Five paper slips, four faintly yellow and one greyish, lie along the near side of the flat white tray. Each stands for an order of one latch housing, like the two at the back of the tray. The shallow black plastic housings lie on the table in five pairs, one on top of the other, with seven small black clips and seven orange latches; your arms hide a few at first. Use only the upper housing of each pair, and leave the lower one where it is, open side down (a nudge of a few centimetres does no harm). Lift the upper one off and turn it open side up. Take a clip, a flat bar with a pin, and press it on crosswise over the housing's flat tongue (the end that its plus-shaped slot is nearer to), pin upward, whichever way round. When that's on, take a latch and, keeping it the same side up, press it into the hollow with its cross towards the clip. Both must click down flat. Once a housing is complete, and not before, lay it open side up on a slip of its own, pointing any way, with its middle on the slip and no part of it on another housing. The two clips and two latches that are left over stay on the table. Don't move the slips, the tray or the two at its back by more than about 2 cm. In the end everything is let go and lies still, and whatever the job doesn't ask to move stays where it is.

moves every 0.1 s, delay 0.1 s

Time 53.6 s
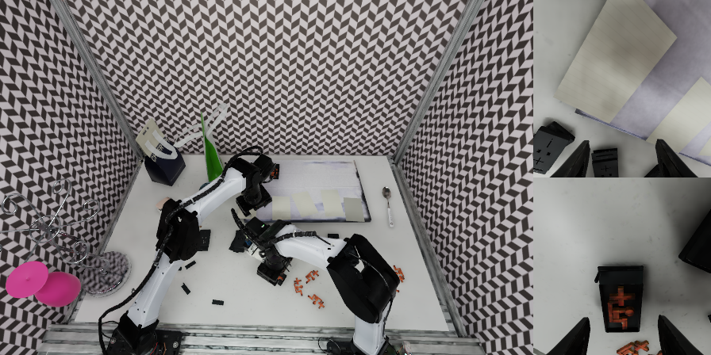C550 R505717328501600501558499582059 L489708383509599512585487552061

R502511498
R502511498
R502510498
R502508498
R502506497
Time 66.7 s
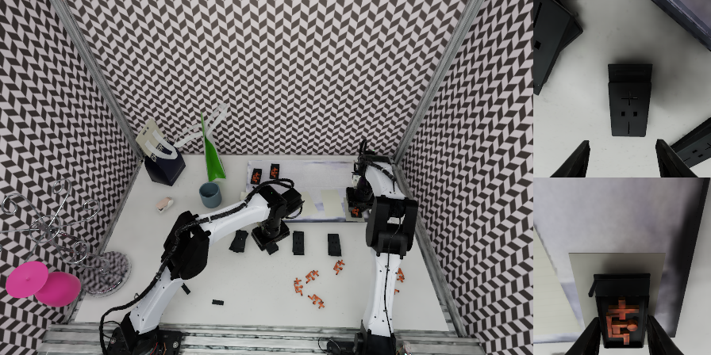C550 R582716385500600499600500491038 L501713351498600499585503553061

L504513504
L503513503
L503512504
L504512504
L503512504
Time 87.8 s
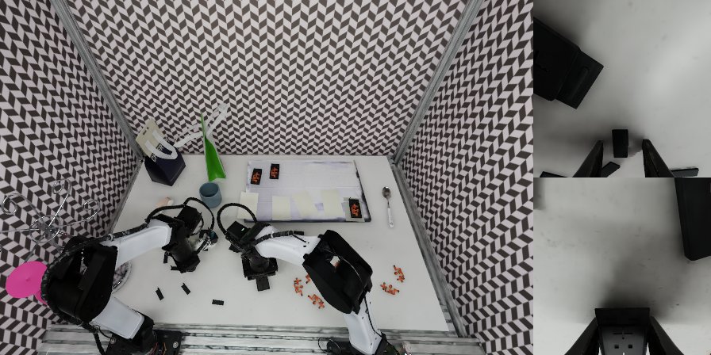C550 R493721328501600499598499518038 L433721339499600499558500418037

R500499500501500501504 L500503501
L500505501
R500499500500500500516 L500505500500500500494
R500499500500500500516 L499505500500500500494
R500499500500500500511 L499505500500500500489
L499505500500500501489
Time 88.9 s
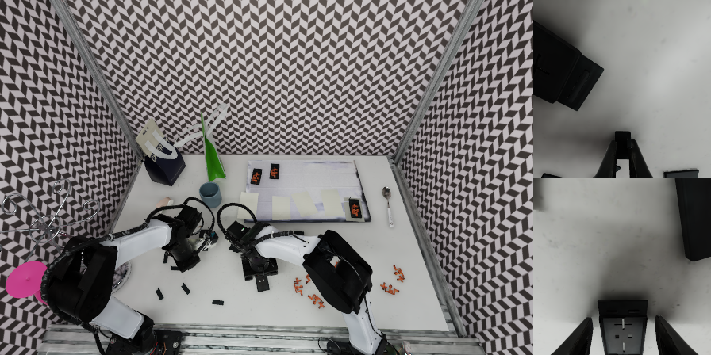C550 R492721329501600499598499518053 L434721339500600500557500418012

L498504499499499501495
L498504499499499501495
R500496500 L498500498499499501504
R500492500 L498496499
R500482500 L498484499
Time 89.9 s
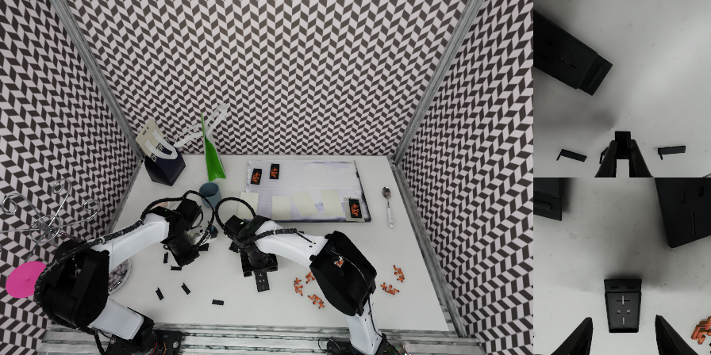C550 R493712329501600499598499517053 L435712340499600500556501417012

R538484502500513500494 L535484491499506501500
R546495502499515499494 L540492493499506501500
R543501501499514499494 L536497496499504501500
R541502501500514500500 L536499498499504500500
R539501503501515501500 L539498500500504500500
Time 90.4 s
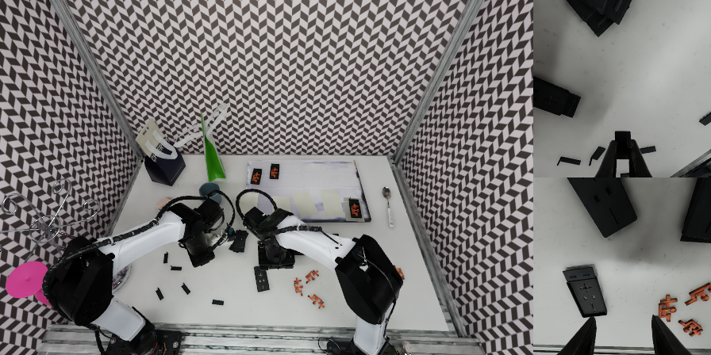C550 R507707329502600498600498502047 L449708337498600499545500411012

R541500505502516502500 L544498500501505499500
R529499506502512502500 L534497501501503499500
R530500505502512502500 L533498500501503499500
R532502505502512501500 L537497501501504499500
R540504503502514501500 L546498500501506499500
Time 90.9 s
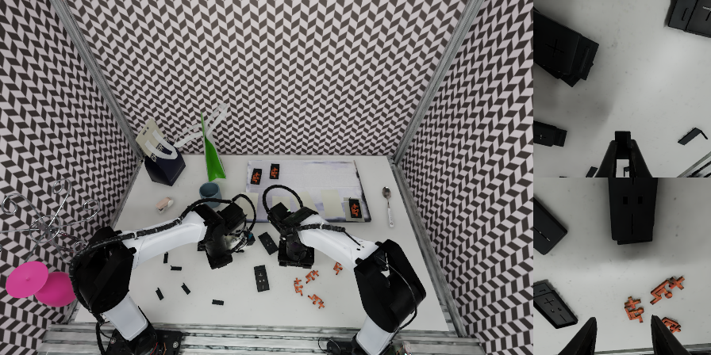C550 R521708330502600498599498485046 L463710336498600499536500407012

R531501504502512501500 L534498500501504499500
R531501505503512501500 L530498499500504499500
R534502506503512501500 L531498500500504500500
R542504504502514501500 L540498500501505499500
R545504505502515501500 L539499497500506500500
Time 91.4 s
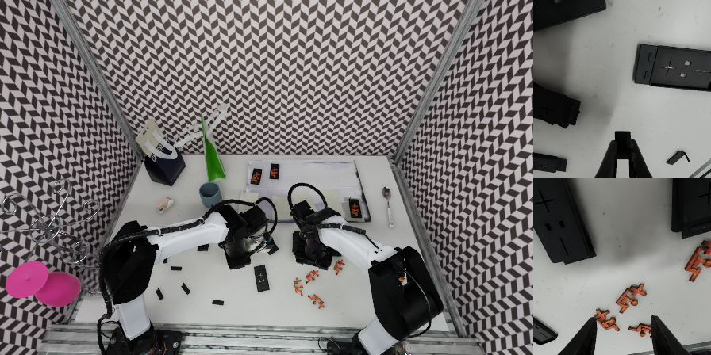C550 R535709331501600498594498467046 L477711336498600500527500404012

R539503504502512501500 L529499497500504500500
R531503503502509501500 L521498499500502500500
R523502502502506501500 L515497499
R519502502502504500500 L511497498500500501500
R516501501502503500500 L509497498500500501500
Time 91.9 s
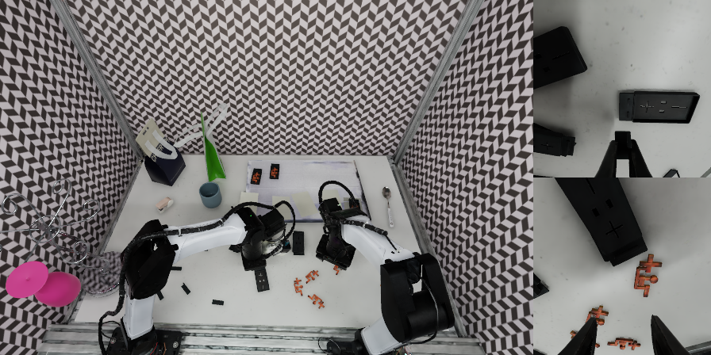C550 R549710333501600497587498451046 L488712335499600500520501402012

R515501500502503500500 L507497499
R513501500502503500500 L506497499500500500500
R512501500502503500500 L506497500
R510501500 L506497499
R510501499502502500500 L506497500
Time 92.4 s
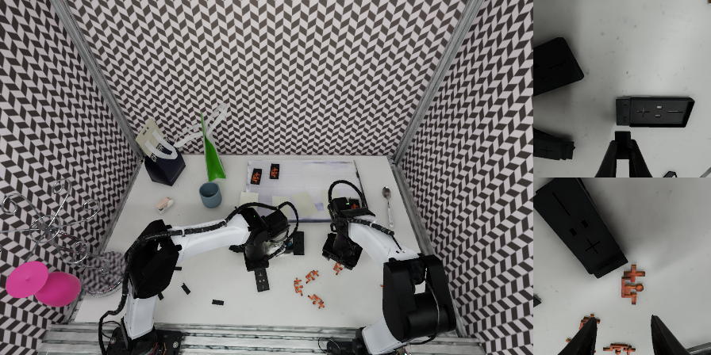C550 R554711333501600498584498446046 L489712334499600500519500402012

R511501499 L505497500
R510501499502502500500 L504496500
R507501499 L504496500
R504501499 L504496500
R503500499 L503497500
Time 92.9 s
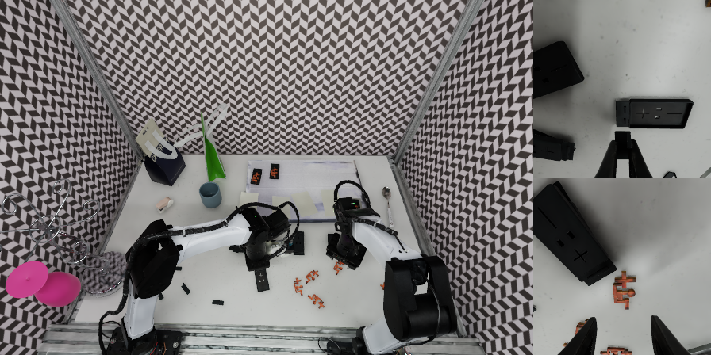C550 R557711334500600498583498444046 L490711334499600500519501402012

R503500499
R503500499
R502500499
hold
hold
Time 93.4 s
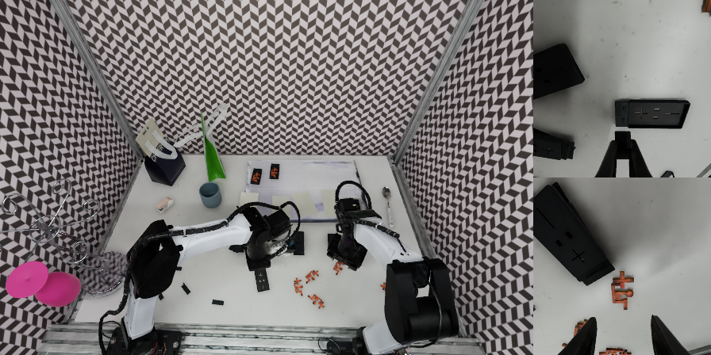C550 R557711333500600499583499444046 L490711334499600500519500402012

hold
hold
R500504499 L501504501500502500500
R500508499 L502509502500503500500
R499515498 L502514502500503500500
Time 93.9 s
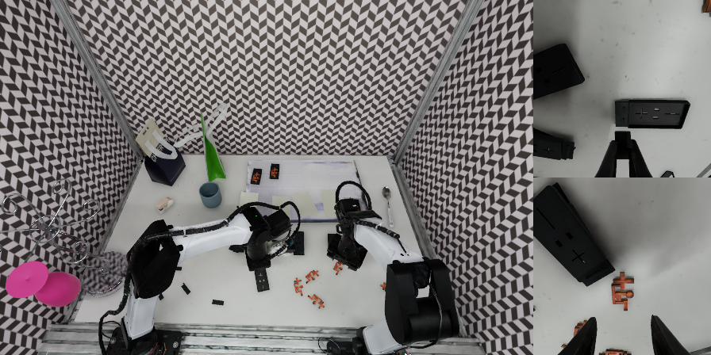C550 R557712333500600500583500444046 L490711334498600500519500402012

R499520500 L503518502500504500500
R499520501 L502519502500504499500
R499519503 L500519500500503500500
R499517503 L497519499
R499515502 L496518498
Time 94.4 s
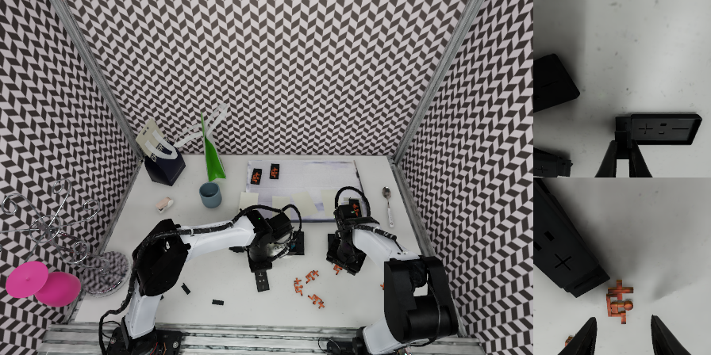C550 R557717332500600501583500444046 L492716335498600500518500402012

R499513501 L495518497
R499511501 L494518497
R499509500 L493520496
R499508499 L492520496
R499507499 L490524495
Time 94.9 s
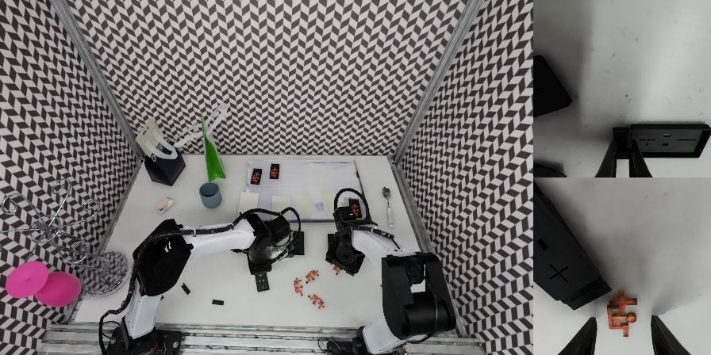C550 R557719333500600502583501444046 L491719335500600501518501402012

R499506498497500500500 L489527494
R499506498497500500500 L488531493498502503500
R499506498497500500500 L488533493498502503500
R499504499 L487535492497502504500
R499502500 L486538492497502505500
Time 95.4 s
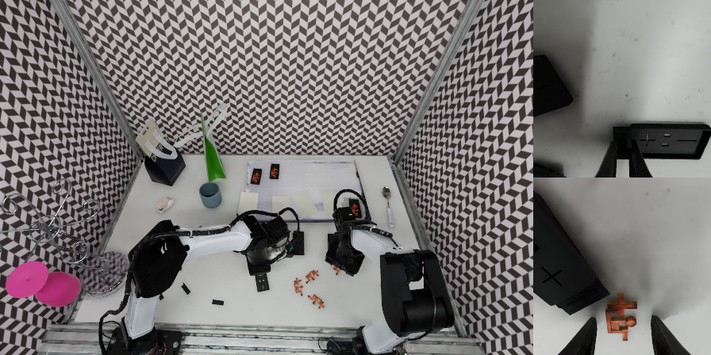C550 R557721333500600500583500444046 L491719335503600503517502402012

L486540491496502505500
L485542491496502505500
L485542491496502506500
L485542491496502506500
L485542491495502507500
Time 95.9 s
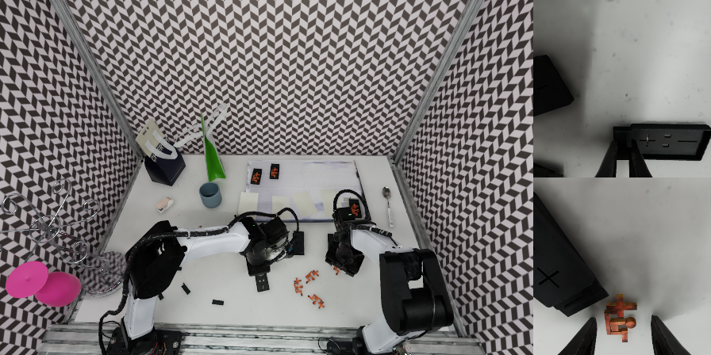C550 R557721333500600500583500444046 L491719335504600504517503402012

L485542491495502507500
L485542491495502507500
L485542491495502507500
L485542491495502507500
L485542491495502507500
L485542491495502507500
L485542491495501507500
L487531493495502507507
L490520494495502507500
L492509495495501507500
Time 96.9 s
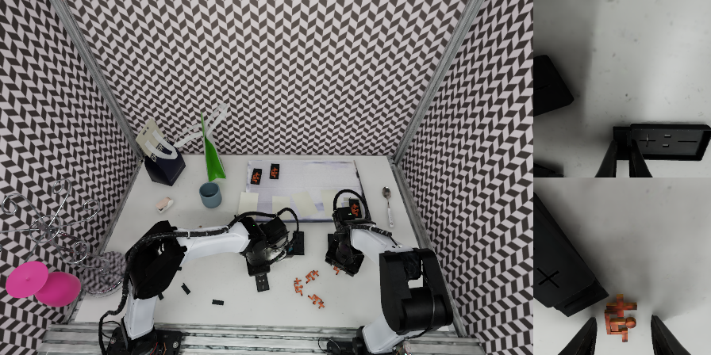C550 R557721333500600499583499444046 L491719335504600504517503402012

L494499497496501506500
R500500499500500500495 L494500497496501505521
R500500499500500500495 L495500497498501503521
R500500499500500500494 L496501497498501502513
R501500499500500499494 L497501498
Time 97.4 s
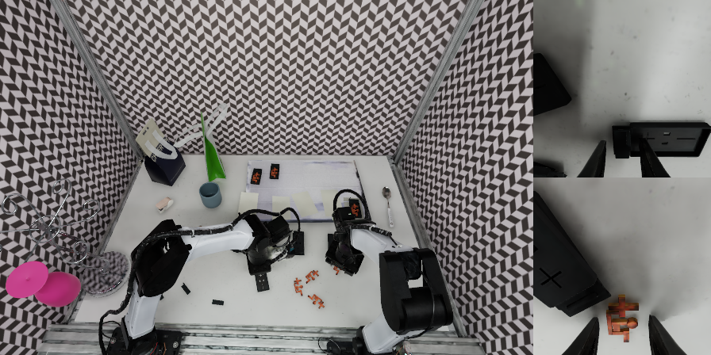C550 R557721333500600500583500444041 L491719334500600501517501401032

R501500499500500499494 L498501499
R501500499500500499494
R501500499500501499494
R501500499500501499494
R501500499500501500494
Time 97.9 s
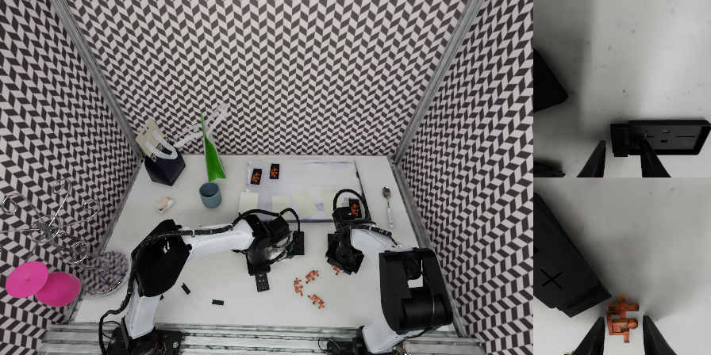C550 R557721333500600500583500444030 L490719334499600500517500401032

R501500499500500500494
R501500499500500500494
R500500499500500500494
R500500499500500500495
R501500499500500500495
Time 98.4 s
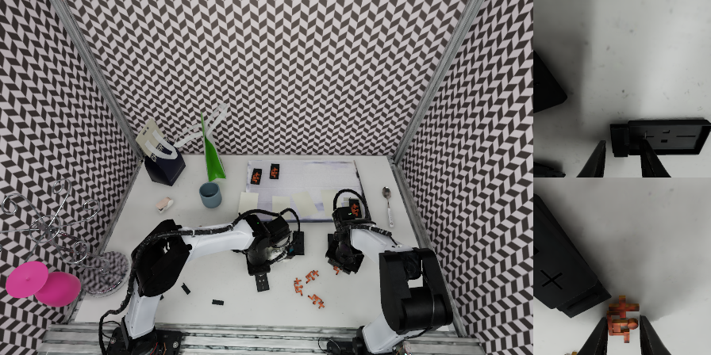C550 R557721333500600500583500444025 L490719334499600500516500401032

R501500498499500500507 L500496500
L500492500
L500480500
L500469500
R500496499 L498461501501498500500
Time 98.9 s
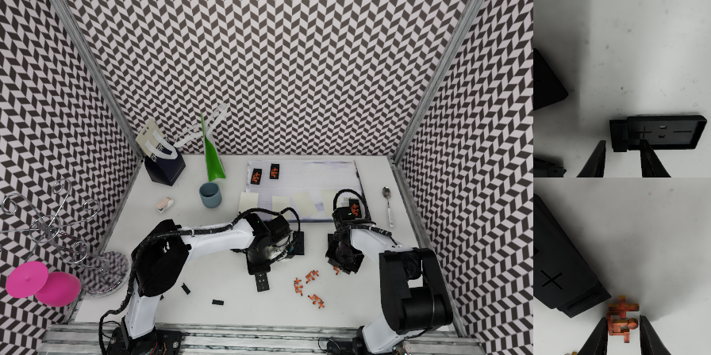C550 R557721333500600500583500444025 L491717334498600499516500401032

R500491499 L494457502501497500500
R500479499 L486463504501490499500
R500466499 L479468507501484499500
R494457502502498500500 L472477511502477499530
R489453503503496500500 L469485514502473499530
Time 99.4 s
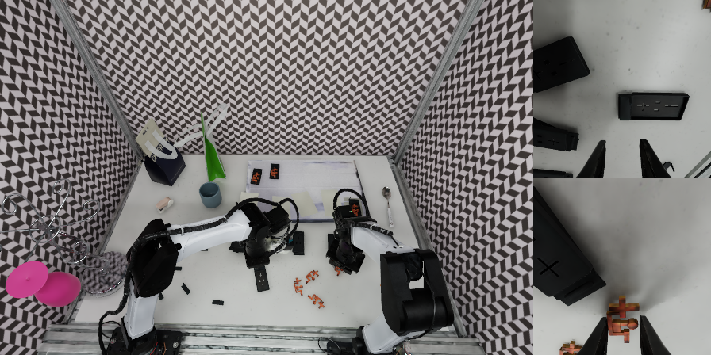C550 R557717332500600497583498444025 L488708336497600499523499403039

R478464497502492500500 L468491513501471499516
R467476493500489500500 L468494513502470499500
R460487490500486499500 L473493513502472498500
R458492492501486500500 L478492512503475498500
R458493496502487500500 L482491512504477497500
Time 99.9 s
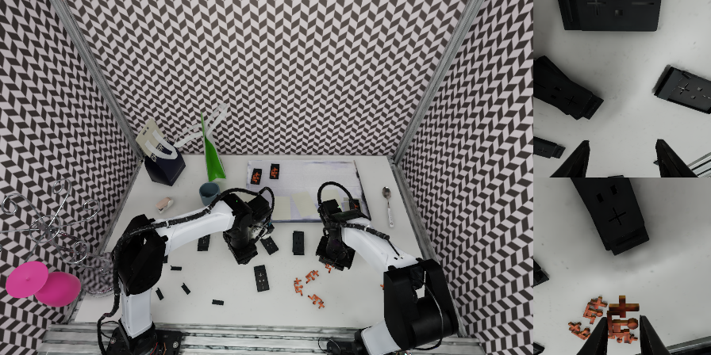C550 R546709330500600498590499457025 L476708342496600497554500416061

R457495499502488500500 L483492510504479497500
R456496500502487500500 L482492510504480498500
R455498499502487500500 L483492510504480498500
R466497501502491501500 L487492508504484498500
R465497503503491501500 L486493508504484498500
